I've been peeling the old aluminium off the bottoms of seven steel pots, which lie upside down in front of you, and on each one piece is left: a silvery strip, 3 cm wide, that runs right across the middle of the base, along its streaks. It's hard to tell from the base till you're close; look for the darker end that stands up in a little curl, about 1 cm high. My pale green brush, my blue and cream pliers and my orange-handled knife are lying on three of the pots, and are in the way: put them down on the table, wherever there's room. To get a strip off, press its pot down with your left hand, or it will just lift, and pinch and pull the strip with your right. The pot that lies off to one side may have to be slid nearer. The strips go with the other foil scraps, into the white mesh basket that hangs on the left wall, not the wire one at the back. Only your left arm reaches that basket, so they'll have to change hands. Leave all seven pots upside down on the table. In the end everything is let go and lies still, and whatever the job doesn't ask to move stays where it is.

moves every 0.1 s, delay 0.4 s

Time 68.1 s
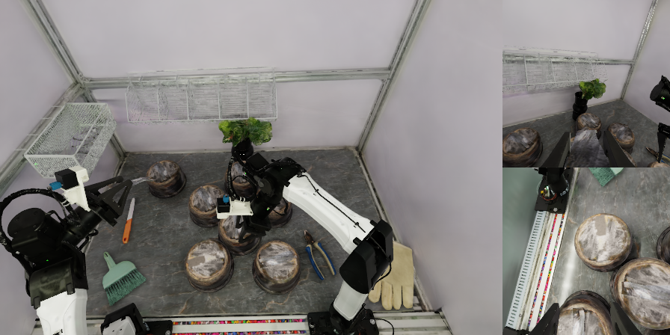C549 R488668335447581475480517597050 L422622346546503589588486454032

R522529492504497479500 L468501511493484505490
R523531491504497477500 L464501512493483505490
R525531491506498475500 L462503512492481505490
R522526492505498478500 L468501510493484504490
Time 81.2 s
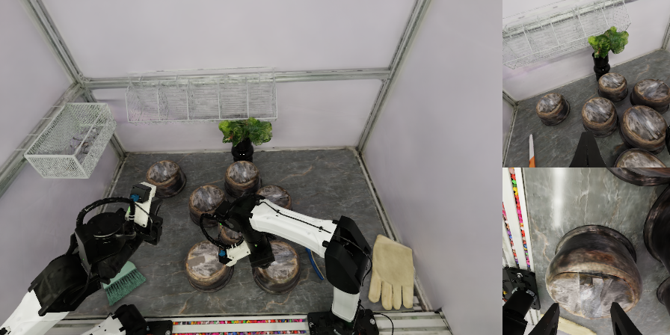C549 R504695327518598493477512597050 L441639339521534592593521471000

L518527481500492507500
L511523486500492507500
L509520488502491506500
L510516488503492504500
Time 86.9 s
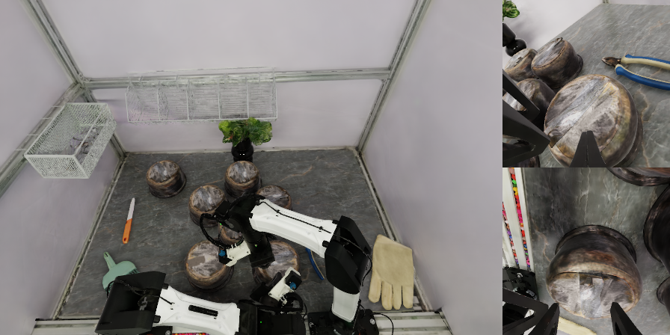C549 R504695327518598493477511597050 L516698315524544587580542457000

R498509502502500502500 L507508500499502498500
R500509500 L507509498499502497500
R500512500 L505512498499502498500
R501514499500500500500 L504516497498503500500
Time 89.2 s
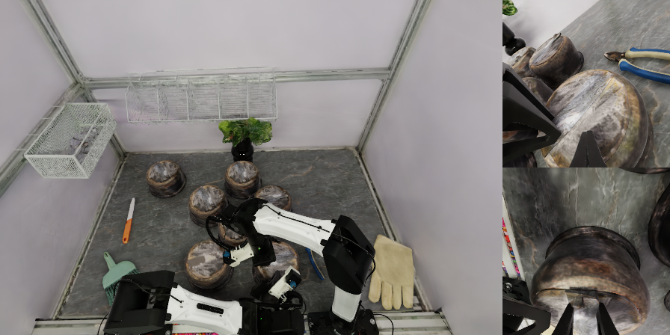C549 R506702328517598493480510598023 L516703318522543587578545458000

R501499498499500499504 L492546491489506513500
R502497497 L492546491489506513500
R502495497 L492546491489506513500
R502490497 L492546491489506513500
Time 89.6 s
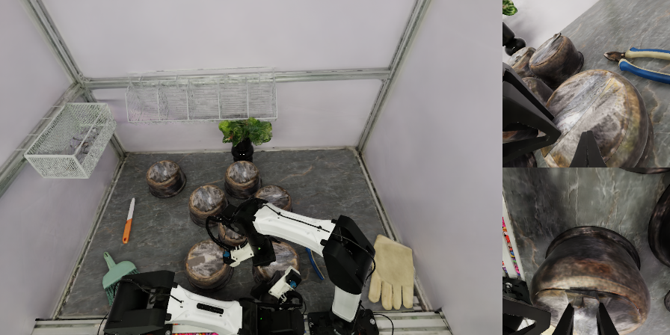C549 R506702328517598493480510598023 L516703318522543587578545458000

R503486497 L492546491489506513500
R503482497 L492546491489506513500
R502478497 L492546491489506513500
R502477497 L492546491489506513500
R502475497 L492546491488506513500
R502475497 L493546491488506513500
R501478497 L493546490488506513500
R502482496 L493546490488506513500
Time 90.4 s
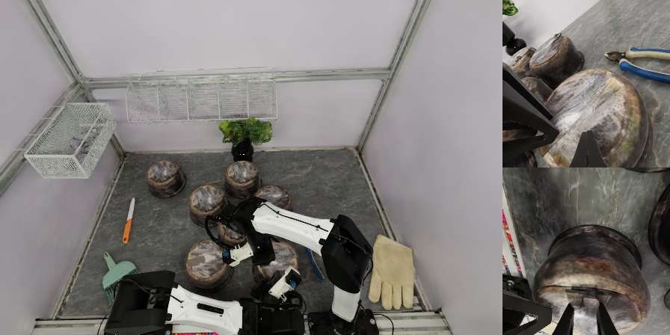C549 R506701329519598492480511597023 L516703318522543588579546458000

R504485495 L493546490488506513500
R504488495 L493546490488507513500
R504491495 L493546490488507513500
R503493495 L493546490488507513500
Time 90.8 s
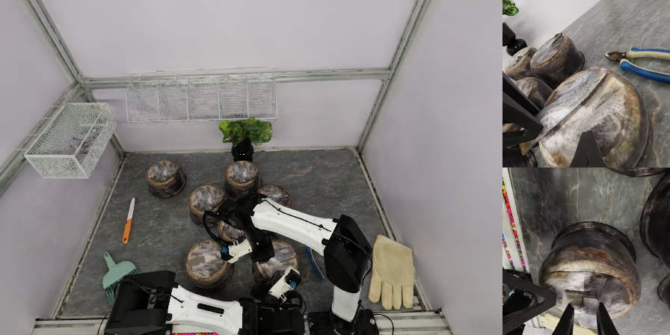C549 R505696329518598493480510597023 L516703318522543588579546458000

R502493496 L493546490488507513500
R502494497 L493546490488507513500
R501494498 L493546490488507513500
R500495498 L493546490488507513500
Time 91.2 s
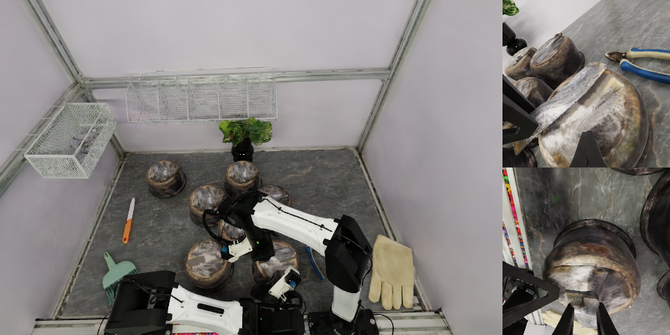C549 R506694329519598492480511597023 L516703318522543588579546459000

R500497499 L493546490488507513500
L493546490488507513500
L493546490488507513500
L493546490488507513500
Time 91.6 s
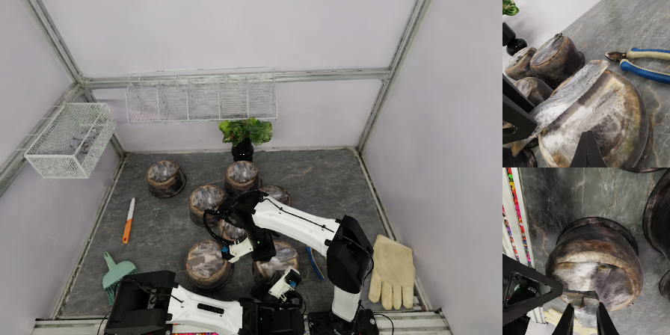C549 R506693328518598492481511597023 L516703318522543588579546459000

R497501502499503501490 L496534492490505509490
R494500503498507502490 L500522494493504504500
R492500504498510502490 L504511496496503500500
R491501506497513502490 L507500498498502496500
R489503507495518501490 L506488496498502497500
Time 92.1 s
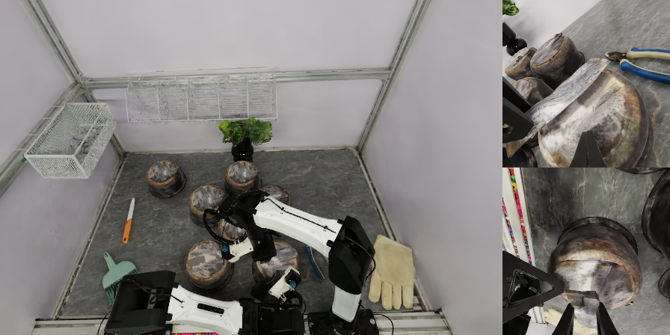C549 R506692328518598492481511597023 L516703318522543588579546459000

R487505510493523501490 L505478492497502497500
R484505510493526501490 L503469487497503497500
R483505510492527501490 L502459483497502496500
R482504509492528502490 L500456476498504493500
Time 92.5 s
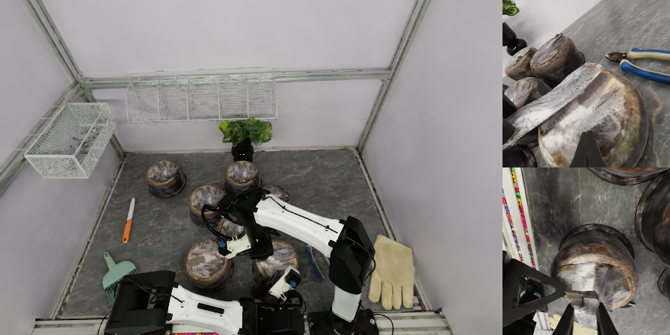C549 R503690329512599490490511599023 L516703318522542588579545459000

R482505509491528502490 L498460470499506492500
R483505509491528502490 L492467468500506492500
R482505510491528502490 L489472469501506493500
R481505510492529502490 L484477477501505493540
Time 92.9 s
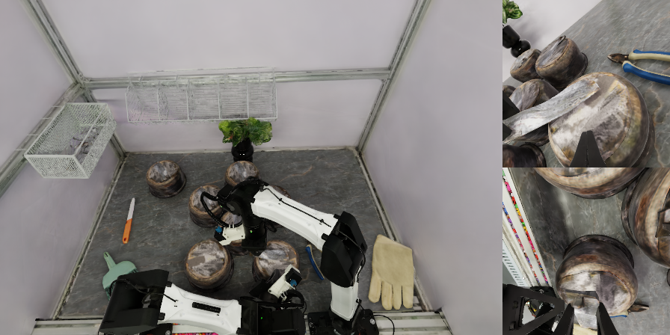C549 R499689332505598483514516598023 L515696316522543587578546458000

R480505511492529503490 L481478484501505493540
R479505512492529503490 L477477495501505492540
R477506515492529504490 L477475502501506491537
R475506517493529504490 L478475508501507490529
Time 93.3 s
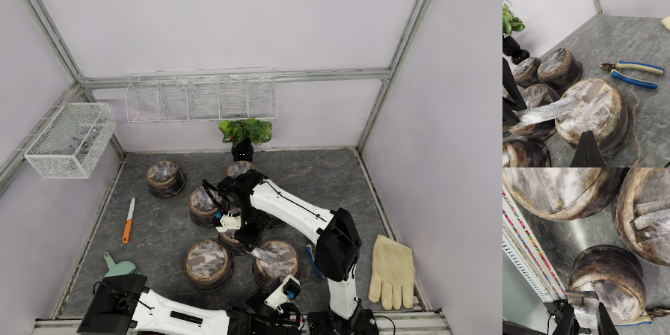C549 R495688335496597477539523589023 L513689306531541586577543452015

R475506517493529505490 L479475512501508490511
R475505518494529505490 L481476515501508490500
R475505519494529505490 L482477515500509490500
R476503520494530505490 L483476512500511490500
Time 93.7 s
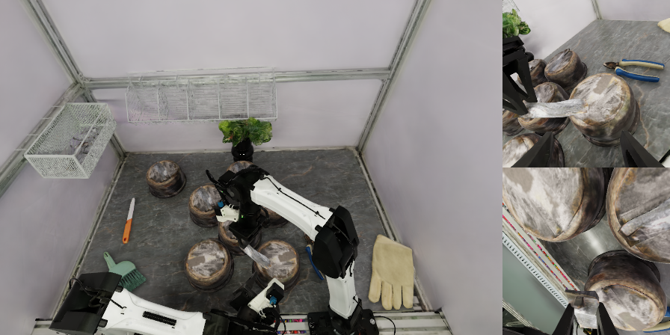C549 R492687336487596474558529576023 L504686306535539585576542450070

R476502522494530505490 L483476511500512490500
R476501523493529506490 L482477510501512490500
R476500524492528506490 L482477509501512491500
R477498524489527505490 L482479509501513492500
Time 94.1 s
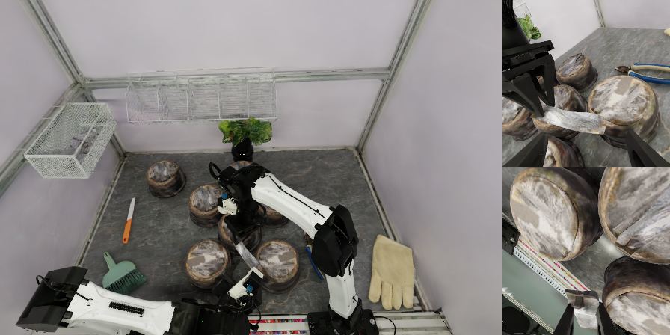C549 R487686338476593473577535553023 L493681313540535585576539448075

R477498524486525505490 L482478509501513492500
R478499524484524504490 L482480508502514492500
R481501522482523504490 L482482507502515493500
R483500521481523504490 L482484506502515494500
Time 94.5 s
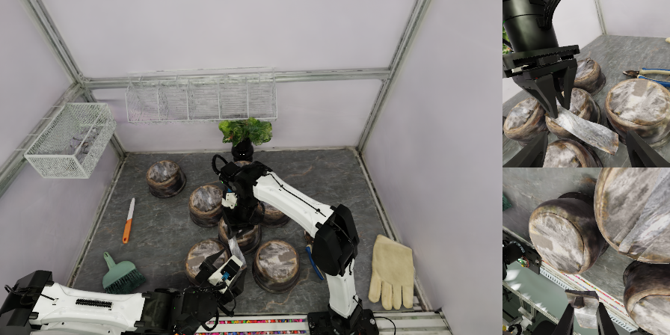C549 R483683342465590474587541528023 L483676319546531583575535445075

R484498519480522503490 L482485505502516495500
R485497520480522503490 L483487504502517496500
R485497520479522504490 L484489503502518497500
R486498519479522503490 L485489501502519496500
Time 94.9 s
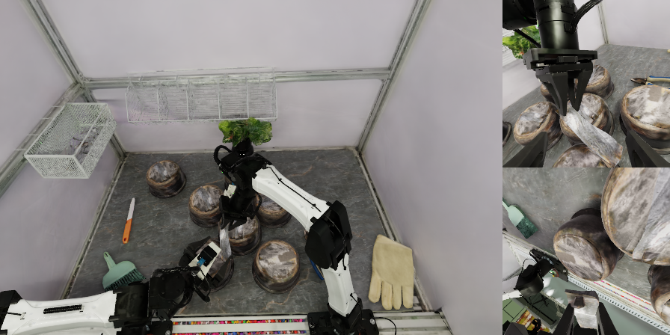C549 R478681347455584471588547501023 L472671326552525582576531443075

R486498520479522503490 L487490499502521497500
R484498522479522504490 L489489498502522496500
R484498522479522504490 L492486497503524495500
R483497525480522505490 L495482496504525494500
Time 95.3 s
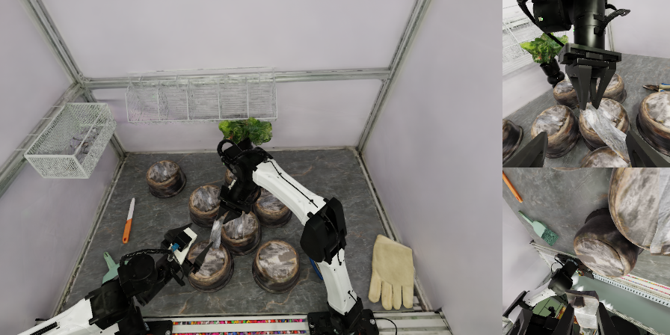C549 R474677350446577467584548474023 L459666333554520582577528442075

R482496527481522505490 L496477496506526493500
R482496527482522505490 L500474499508526493500
R482496528482522505490 L502467503511525492500
R482496529482522505490 L503460505514524493500
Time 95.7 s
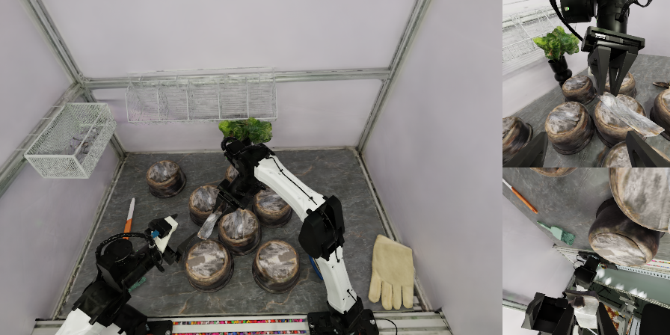C549 R472673353437569465575541448023 L448666340557521580576525440075

R483496529481522506490 L501455508516522494500
R487500524486517505490 L514457507517519496500
R491504518492511504490 L525463504516516498500
R494502514497506503490 L531469502514512499500
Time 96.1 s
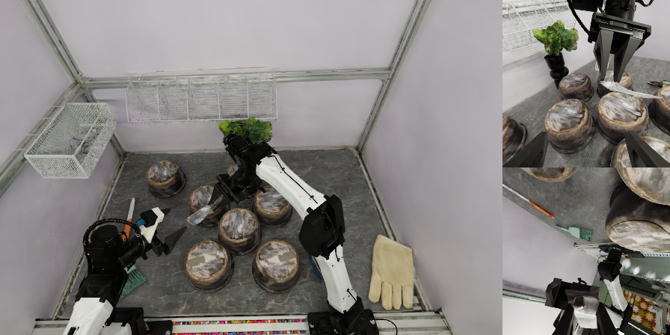C549 R468669357428562468560532427023 L442668346566520572571516431075

R495500512501503503490 L523469499513509499500
R497499511502501503490 L516470503512505499500
R497499510503501504490 L514472504511503498500
R497500509503501503490 L515475504509503498500
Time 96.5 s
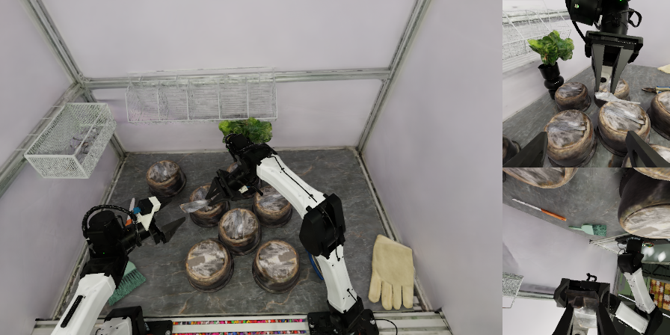C549 R465670360424557470550522416023 L444666351573516566564516425075

R498501508502500502490 L515476502509503498500
R499503504 L511475502509503498500
R499504501 L510474502509503498500
R499504501 L511474502509504498500
